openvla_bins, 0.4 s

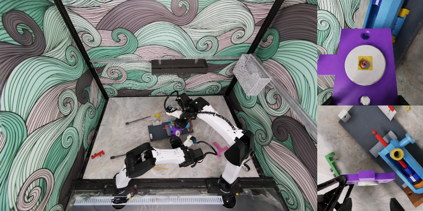R 120 118 803, -29 52 80, 51 -63 59, 45. L 105 221 836, -20 -42 88, 42 78 47, 72. Camera 905, -2 -64 -77

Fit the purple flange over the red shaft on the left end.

128 128 128 128 128 128 125 128 128 128 128 128 128 82
